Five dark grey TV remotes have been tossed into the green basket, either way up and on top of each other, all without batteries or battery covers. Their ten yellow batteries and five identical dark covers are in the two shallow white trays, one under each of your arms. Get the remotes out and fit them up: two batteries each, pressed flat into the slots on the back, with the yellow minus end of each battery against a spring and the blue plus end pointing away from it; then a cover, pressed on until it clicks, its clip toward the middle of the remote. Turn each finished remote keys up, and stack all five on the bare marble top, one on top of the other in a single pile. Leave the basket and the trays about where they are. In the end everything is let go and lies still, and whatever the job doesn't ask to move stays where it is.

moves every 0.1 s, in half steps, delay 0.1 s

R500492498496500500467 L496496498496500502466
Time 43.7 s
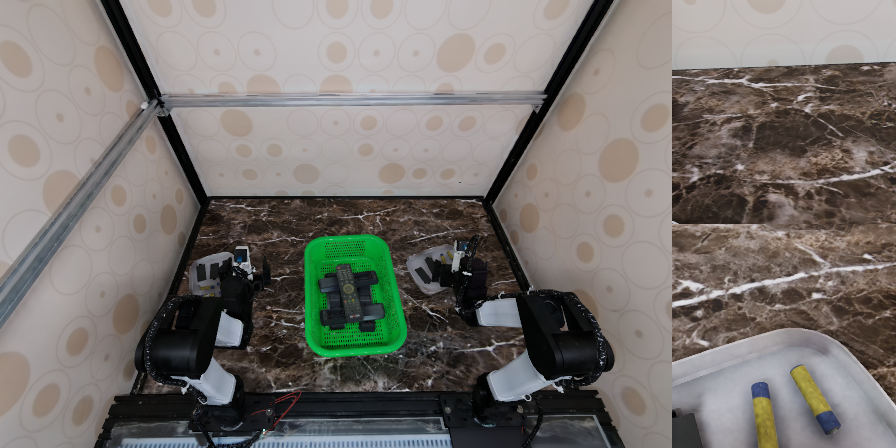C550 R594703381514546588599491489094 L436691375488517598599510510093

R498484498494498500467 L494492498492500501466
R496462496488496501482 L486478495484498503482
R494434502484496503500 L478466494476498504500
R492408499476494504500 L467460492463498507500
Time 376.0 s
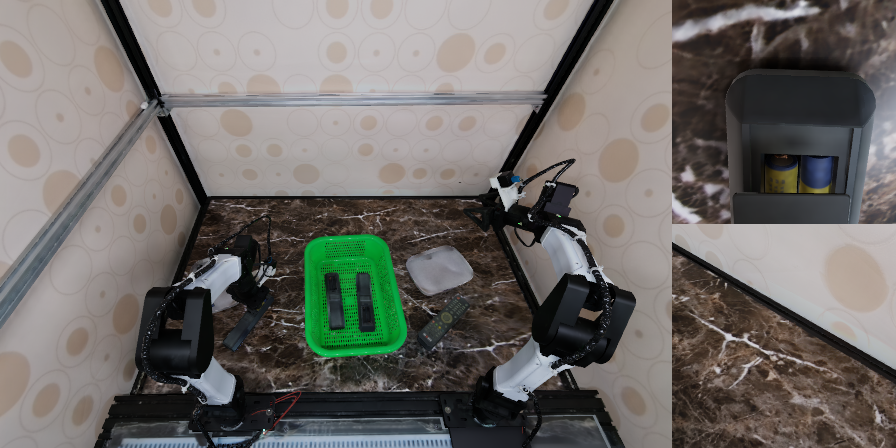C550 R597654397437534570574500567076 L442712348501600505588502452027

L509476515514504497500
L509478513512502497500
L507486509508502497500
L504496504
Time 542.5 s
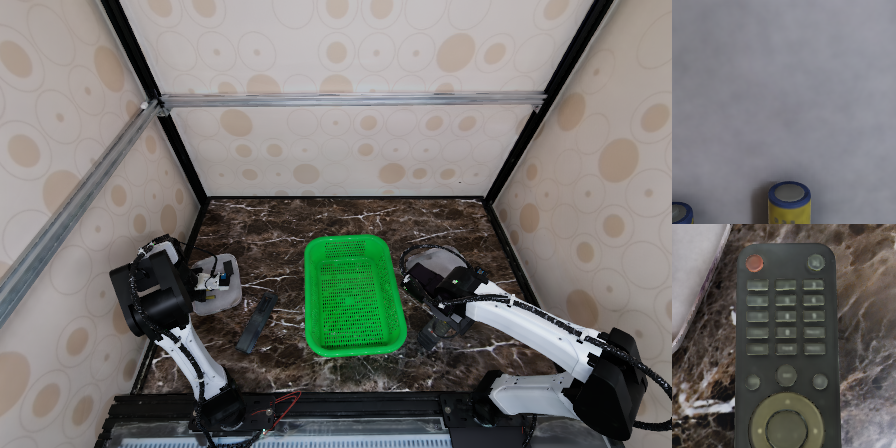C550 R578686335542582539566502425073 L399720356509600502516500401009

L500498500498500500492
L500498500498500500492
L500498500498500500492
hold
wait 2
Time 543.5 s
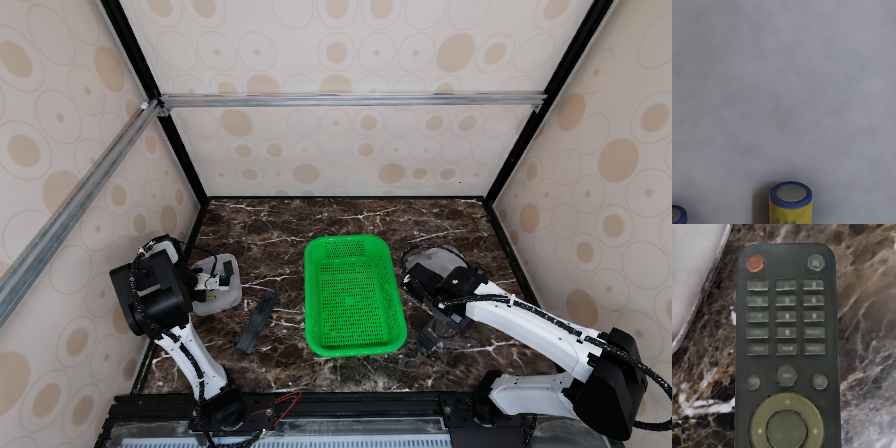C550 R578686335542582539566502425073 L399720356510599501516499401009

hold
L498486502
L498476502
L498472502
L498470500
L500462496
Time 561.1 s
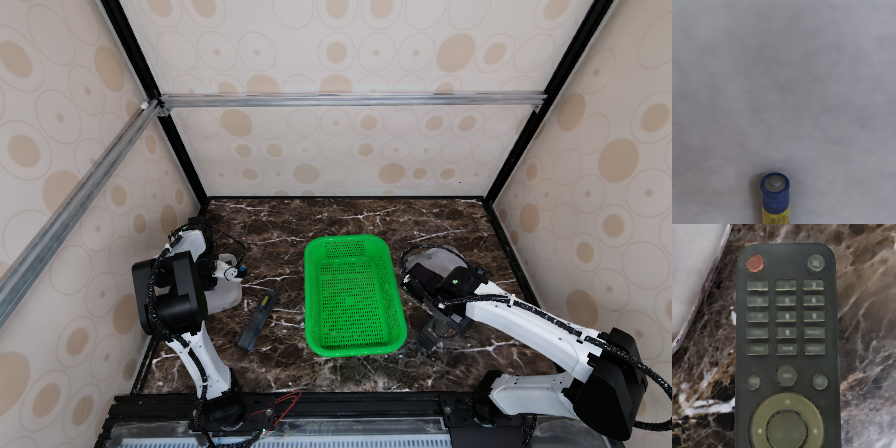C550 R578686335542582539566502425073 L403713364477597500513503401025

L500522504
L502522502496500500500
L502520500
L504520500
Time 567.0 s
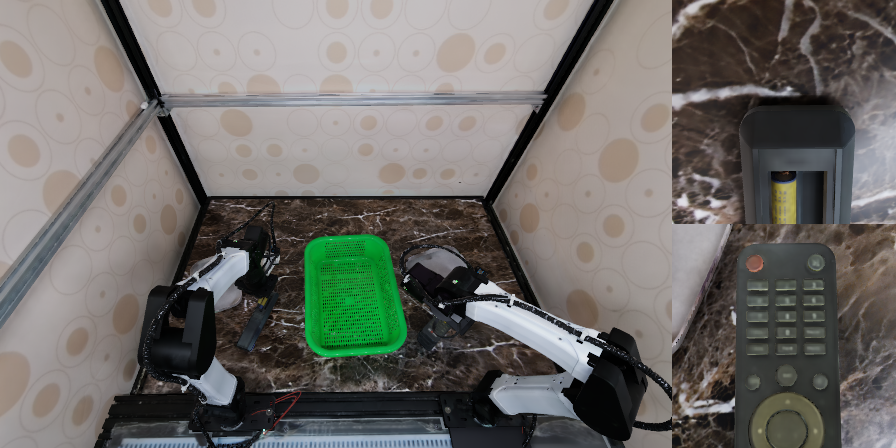C550 R578686335542582539566502425073 L449707354502599512594502466009

L515500519517498493492
L513500519517500493492
L511494519514502495492
L511490519514502495492
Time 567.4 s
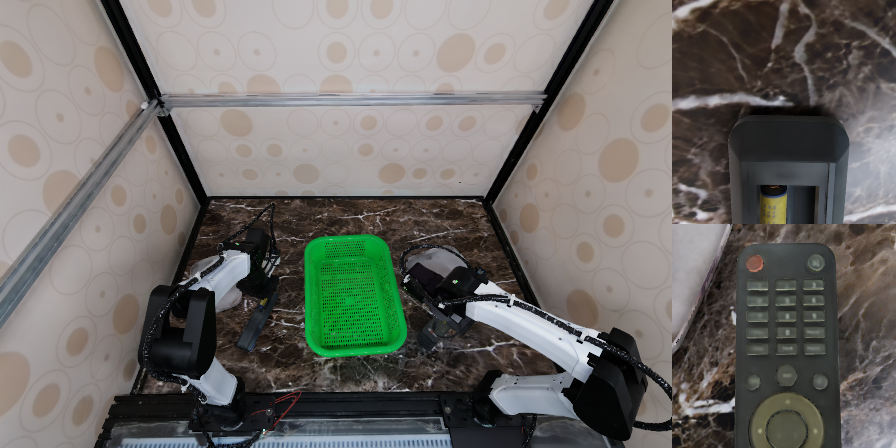C550 R578686335542582539566502425073 L449709354503599513595502467009

L511488519514502495492
L509488519514502495492
L509488517514502495492
L509488515512502497492
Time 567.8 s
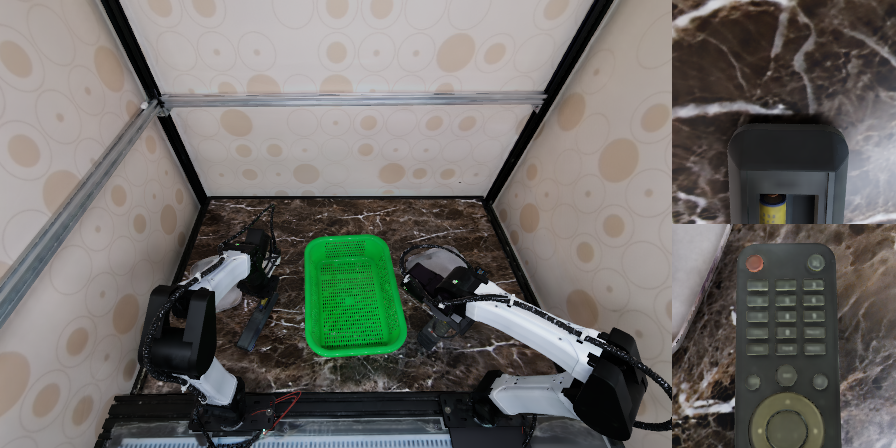C550 R578686335542582539566502425073 L450709355503599515595502467009

L507488511510502497492
L503490508506500498492
L500496504
hold
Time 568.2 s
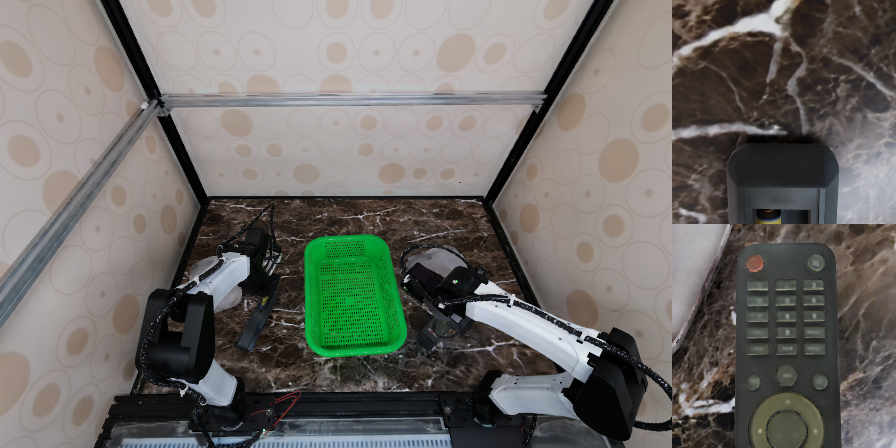C550 R578686335542582539566502425073 L451707356505598519594502467009

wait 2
L500506500
L502512500496498500492
L502516500
L500520498494498502492
L500530498490500501492
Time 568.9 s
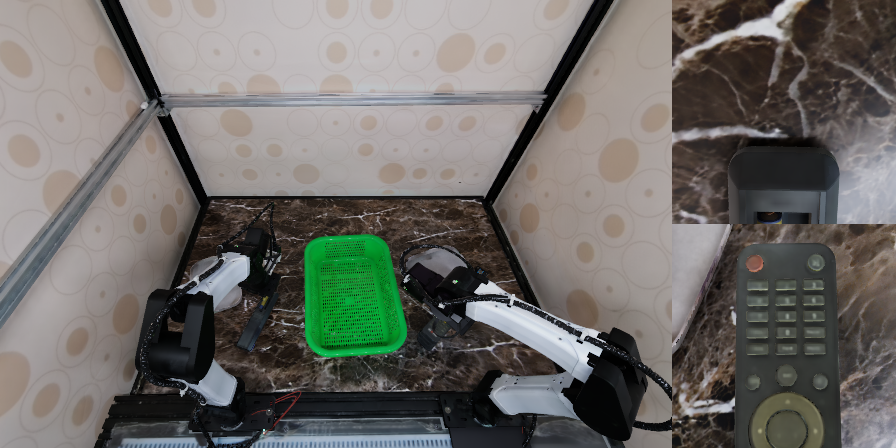C550 R578686335542582539566502425073 L451707357505598520595502468009

L500538496488500501492
L500532496490500501492
L500528498492500501492
L500526496492500501492
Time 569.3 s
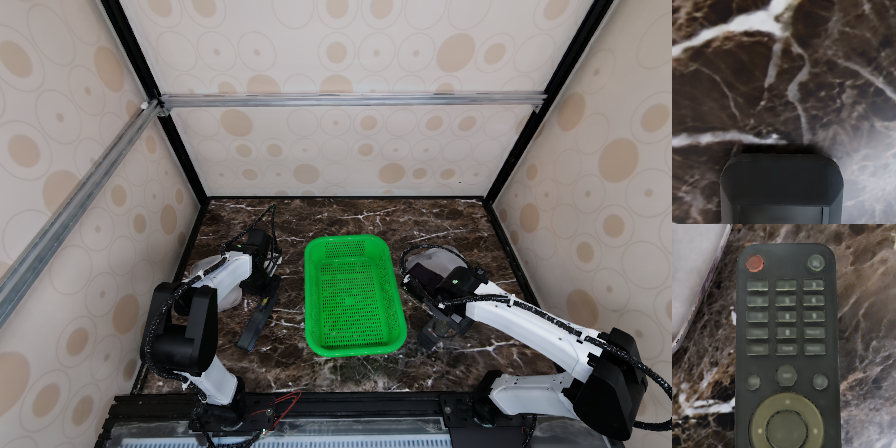C550 R578686335542582539566502425073 L451710357505598517595501468009

L500528496490500501492
L499526490490500501492
L499522486488500501492
L497518484490500501492
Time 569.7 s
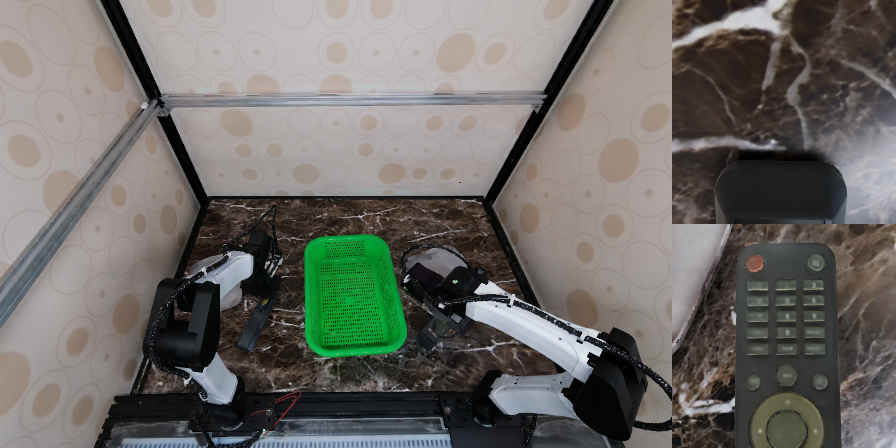C550 R578686335542582539566502425073 L451712356504599514595501468009

L497518482490500501492
L497516484490500501492
L497516488492500501492
L499514490492500501492
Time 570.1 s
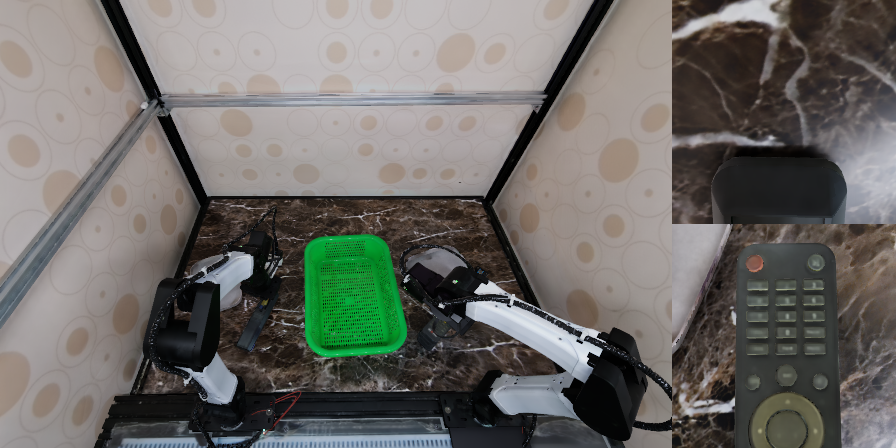C550 R578686335542582539566502425073 L451713356504599514595500468009

L499514490492500501492
L499514490492500501492
L499512490492500501492
L499506492
L498502496
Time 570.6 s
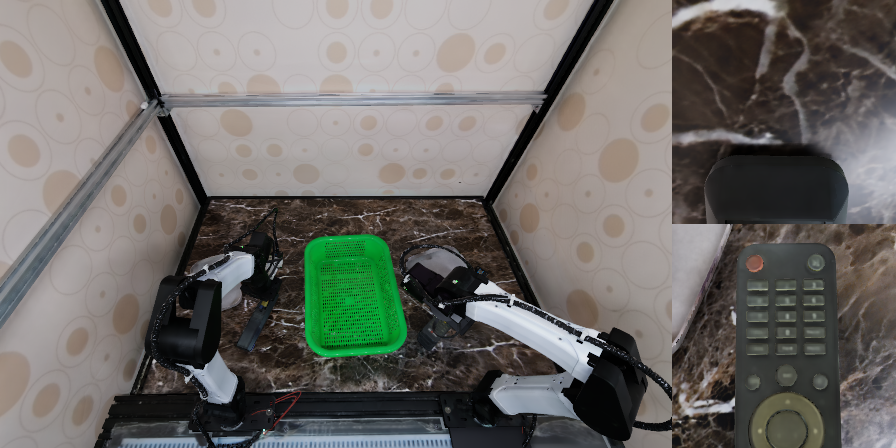C550 R578686335542582539566502425073 L451714355504599511595500468009

hold
hold
hold
hold
hold
hold
L500498504
L500498504
L500498502
L500498502
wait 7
L500498502502500500514
L500498502502500500508
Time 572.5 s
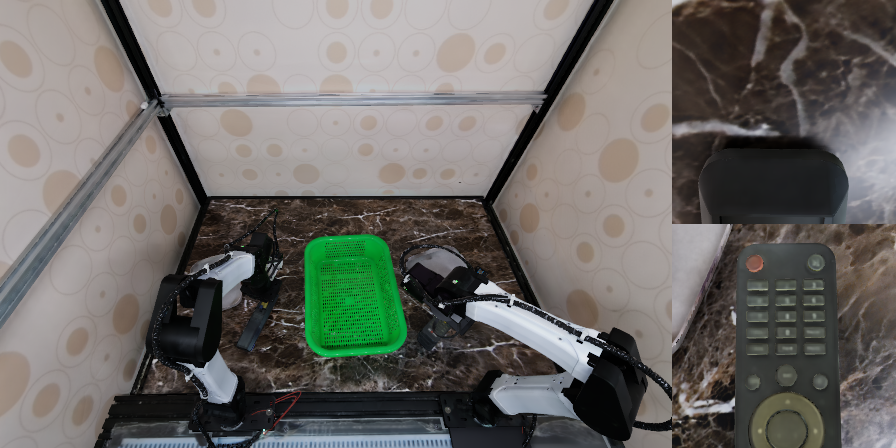C550 R578686335542582539566502425073 L451715354504599509595500468011

L500498502502500500505
hold
hold
hold
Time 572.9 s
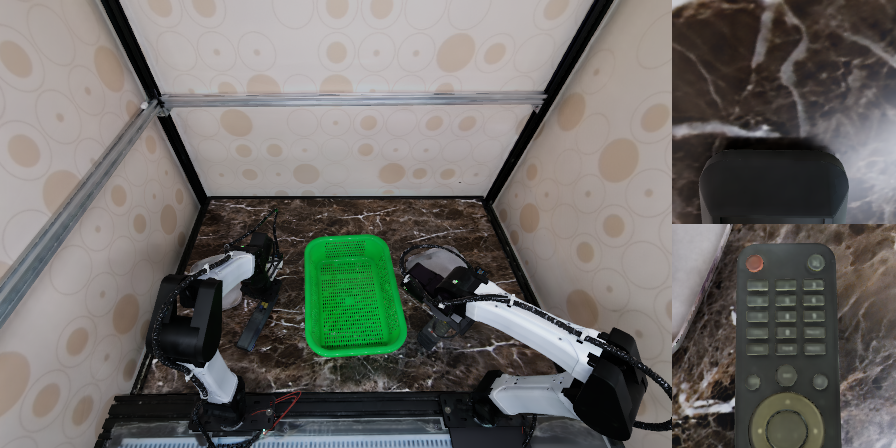C550 R578686335542582539566502425073 L451715354504599510595500468017

hold
L500484498
L498468496498500500500
L498468498486500505500
L500472502473500508500
L500488498461500513500
L501508482449500516500
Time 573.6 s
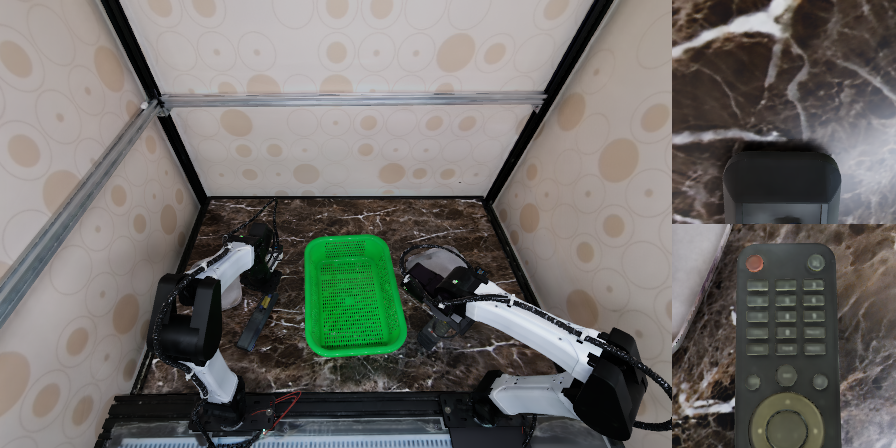C550 R578686335542582539566502425074 L451708359503600507595500468017

L498512468442498520500
L495506466444498522500
L493506465457498517500
L491510461467498512500
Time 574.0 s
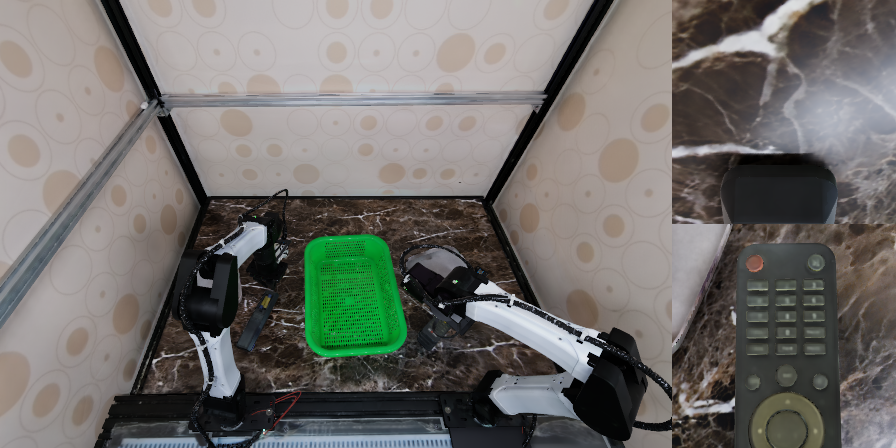C550 R578686335542582539566502425074 L453709361495599487594500467017

L489518457473498508491
L492522467477498506491
L494528475479500507500
L494532477479500507500
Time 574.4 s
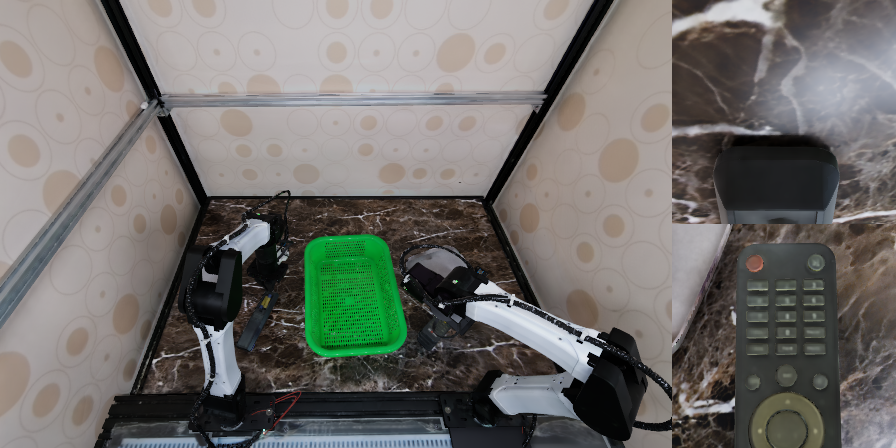C550 R578686335542582539566502425074 L452711358494598480595500468006

L495526480483500507500
L495520482486500505500
L495522480486498505500
L496528476484498505500
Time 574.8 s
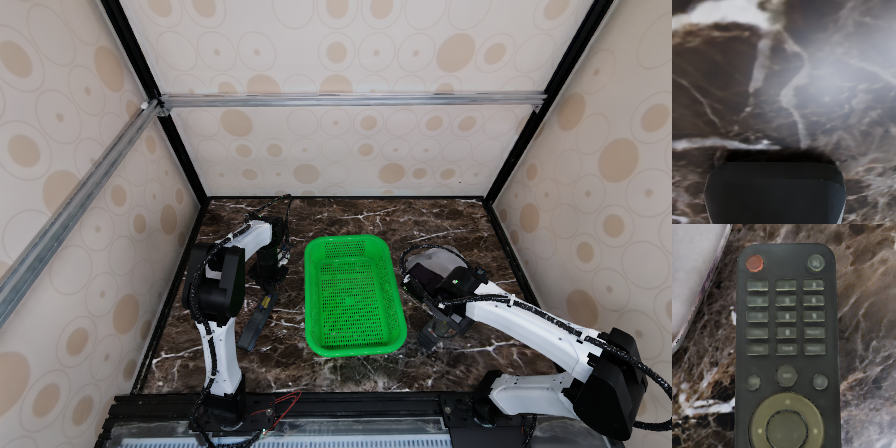C550 R578686335542582539566502425074 L452713358493597478595499467006

L492536467480498505500
L491538461477500506500
L489542453475500506500
L488546445471500506500
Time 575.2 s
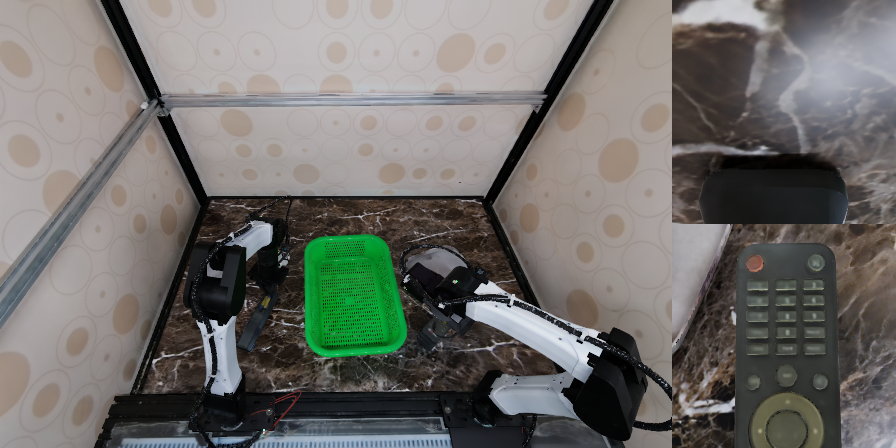C550 R578686335542582539566502425074 L452714357493597476595499468006

L486544439469500508500
L485542433465500509500
L483540427463500509500
L482538420459500509500
L483534427461500509500
L485526437467500508500
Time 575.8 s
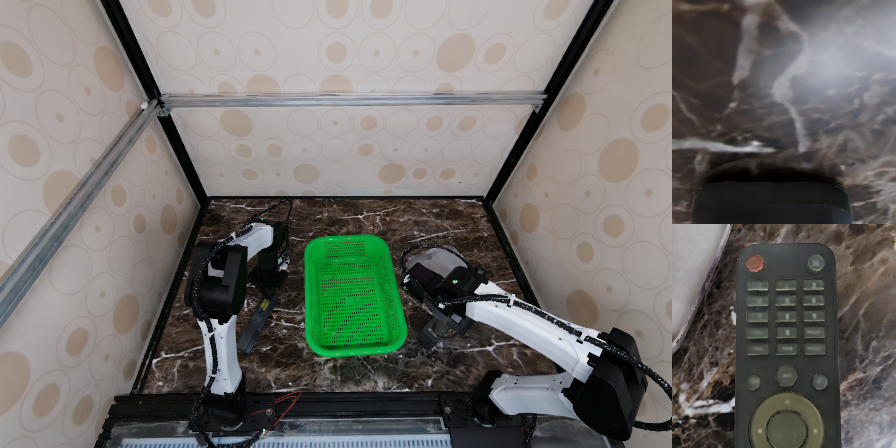C550 R578686335542582539566502425074 L451716354492596472595499468006

L486526439469500508500
L486526441469500508500
L494518468482500505500
L501510492494500502500
L502494502500500502500
L503476510506500500500
L503470510508500499500
L502468504510500499500
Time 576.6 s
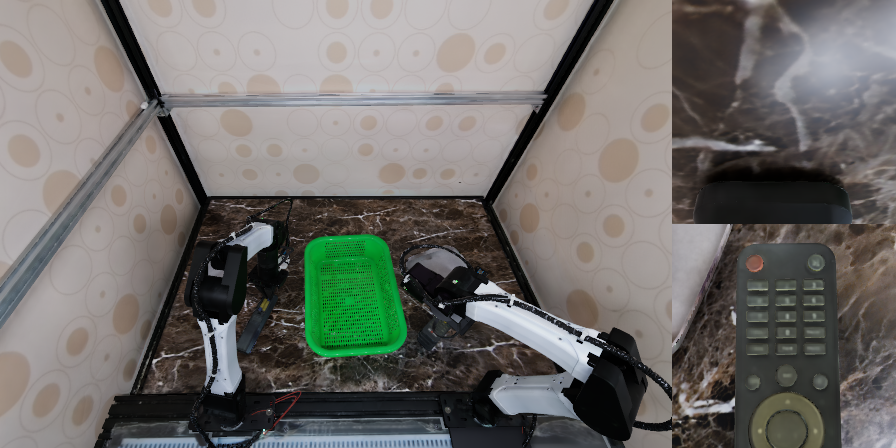C550 R578686335542582539566502425074 L451714356492596474595499468006

L497462492514500495500
L493460483519500493500
L490468473517500493500
L490480473512500495500
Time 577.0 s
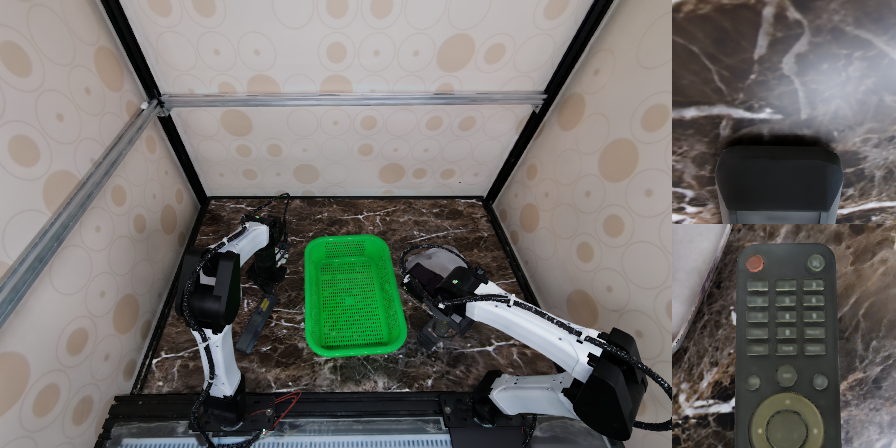C550 R578686335542582539566502425074 L451708355494599485595501468006

L488492477510500495500
L489498479508502495500
L493500481504502494500
L495496484506502494500
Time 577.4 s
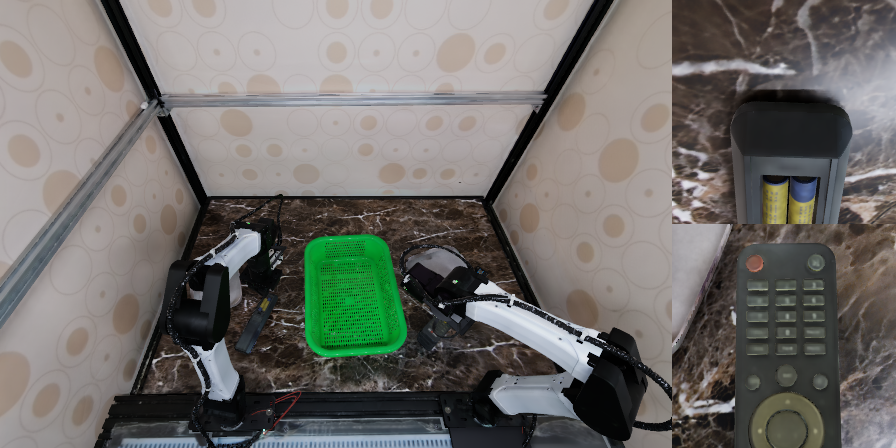C550 R578686335542582539566502425074 L449706353495600492595502468006

L495498484506502494500
L495500482502502496500
L497500486
L501504490
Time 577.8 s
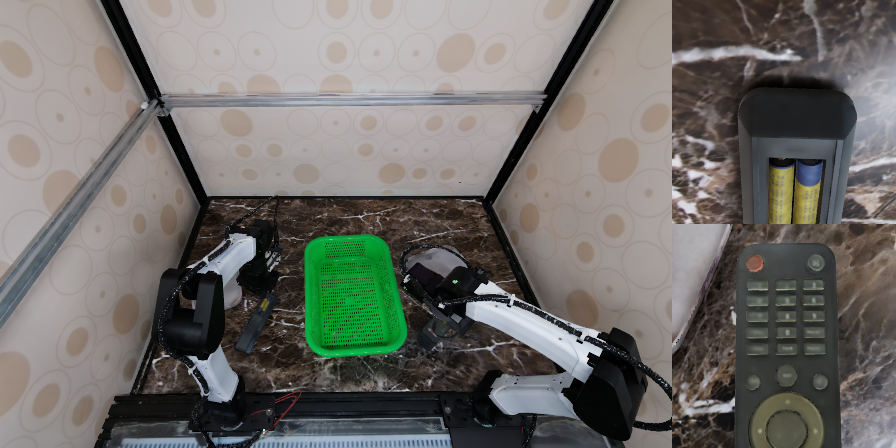C550 R578686335542582539566502425074 L448705352496600496595502468006

L501506488
L501506486
L499506486
L499504488
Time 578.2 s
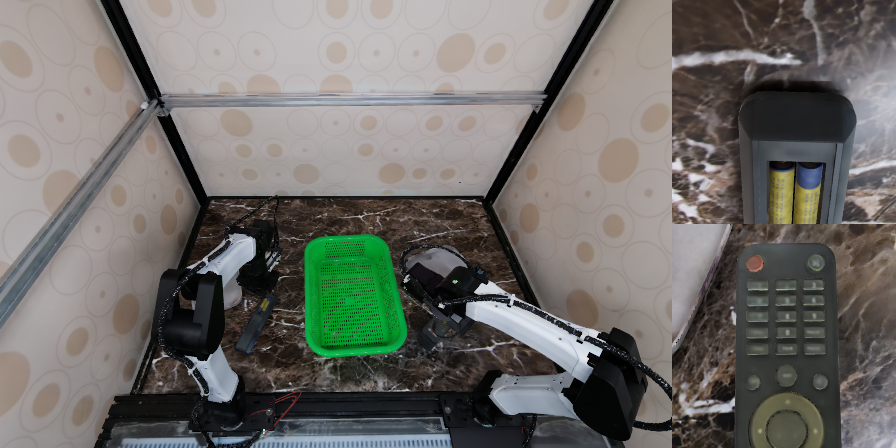C550 R578686335542582539566502425074 L448706352497600495595502468006

L501500492
L500498496
L500498496
L500500496
